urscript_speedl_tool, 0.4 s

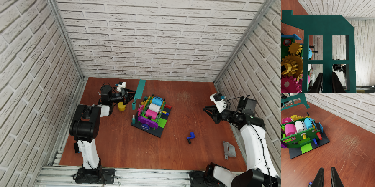R 385 654 408, -53 54 65, 78 0 63, 15. L -6 696 537, 96 1 29, 1 -100 1, 16. Camera 905, 3 79 61, 100 -4 0

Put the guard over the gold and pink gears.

speedl(in_tool([0.000, 0.000, 0.000, 0.00, 0.00, 0.00]), a=5) # right
rq_move(215) # right
speedl(in_tool([-0.007, -0.032, -0.002, 0.00, -0.01, 0.01]), a=5) # left
rq_move(255) # left
